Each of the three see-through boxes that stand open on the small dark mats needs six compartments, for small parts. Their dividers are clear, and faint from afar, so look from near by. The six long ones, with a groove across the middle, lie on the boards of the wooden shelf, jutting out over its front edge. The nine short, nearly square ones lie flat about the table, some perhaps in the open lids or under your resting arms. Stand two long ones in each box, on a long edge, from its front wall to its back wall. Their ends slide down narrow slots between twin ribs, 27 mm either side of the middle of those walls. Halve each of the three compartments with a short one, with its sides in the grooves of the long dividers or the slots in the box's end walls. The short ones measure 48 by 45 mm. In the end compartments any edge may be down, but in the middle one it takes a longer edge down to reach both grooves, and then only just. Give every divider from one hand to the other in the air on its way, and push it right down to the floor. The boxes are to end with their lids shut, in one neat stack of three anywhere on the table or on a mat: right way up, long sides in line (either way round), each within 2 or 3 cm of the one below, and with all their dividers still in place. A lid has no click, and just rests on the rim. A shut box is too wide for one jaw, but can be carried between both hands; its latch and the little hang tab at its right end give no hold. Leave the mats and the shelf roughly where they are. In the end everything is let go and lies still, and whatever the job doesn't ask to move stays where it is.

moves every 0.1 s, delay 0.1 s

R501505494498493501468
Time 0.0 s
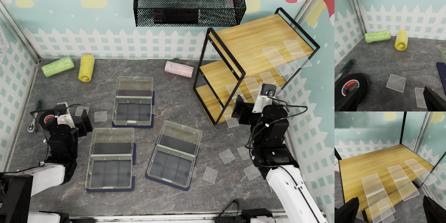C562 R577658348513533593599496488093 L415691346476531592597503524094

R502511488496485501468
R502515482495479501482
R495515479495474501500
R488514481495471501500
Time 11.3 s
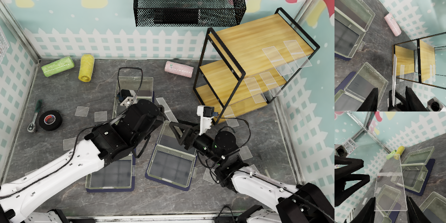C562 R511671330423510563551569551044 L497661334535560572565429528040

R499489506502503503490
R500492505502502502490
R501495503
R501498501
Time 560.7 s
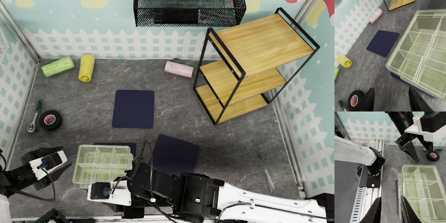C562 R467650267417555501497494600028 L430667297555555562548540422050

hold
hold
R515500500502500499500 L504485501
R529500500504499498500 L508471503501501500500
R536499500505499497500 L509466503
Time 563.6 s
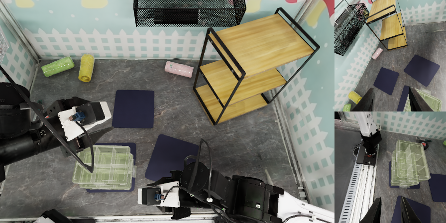C562 R494650269420560508496482598028 L472607303567549556538542417050

L506480512502492500500
L505484512501492500500
L507483512502493500500
L505485511502494500500
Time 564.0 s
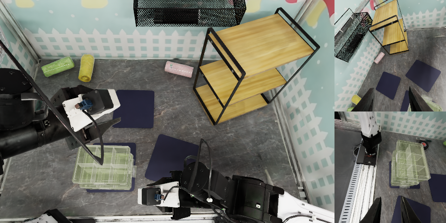C562 R494650269420560508496482598028 L476601304566549557539542418050

L503487510502494500500
L502489509503494500500
L502491509503494500500
L502491509502494499500
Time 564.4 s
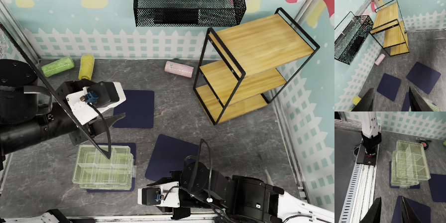C562 R494650269420560508496482598028 L478598304566549557539542418050

L503489511503494499500
L503489510503494499500
L501492510503495499500
L499494509502494499500
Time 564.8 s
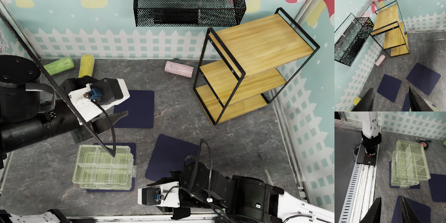C562 R494650269420560508496482598028 L480595305566548557539542418050

L498496509502494499500
L499495509503495499500
L499496510503495499500
L499495510503495499500
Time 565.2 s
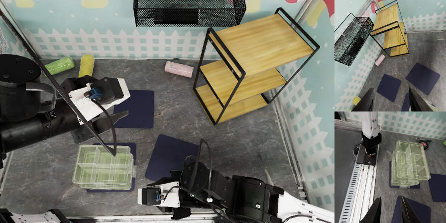C562 R494650269420560508496482598028 L480596305566549557540542418050

L499495509503495499500
L500495508503497499500
L502496505502498499500
L502497503
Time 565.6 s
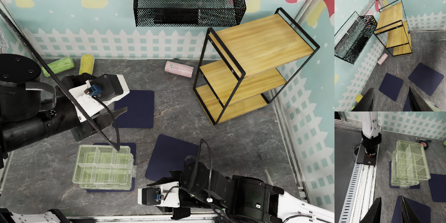C562 R494650269420560508496482598028 L479595307564548560543543421050

L502499502
hold
hold
L499499498
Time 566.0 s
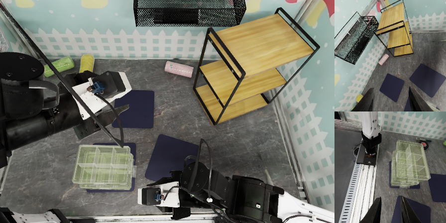C562 R494650269420560508496482598028 L479595308563548561543544421050

L499499498
L499499498
L499499498
L499499498
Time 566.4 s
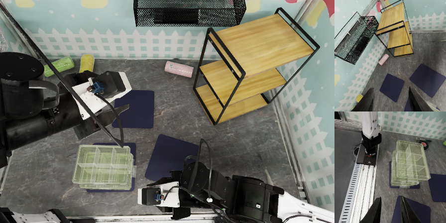C562 R494650269420560508496482598028 L479595308563547561544544421050

hold
hold
hold
hold
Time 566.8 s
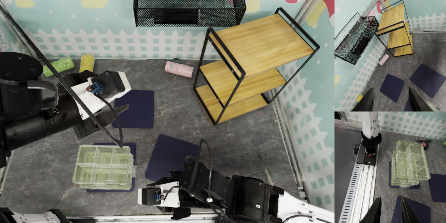C562 R494650269420560508496482598028 L479594307563547561544544421050

hold
hold
hold
hold
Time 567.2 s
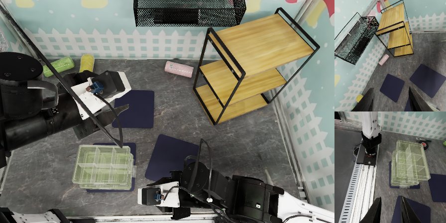C562 R494650269420560508496482598028 L479594307563547561544544421050

done
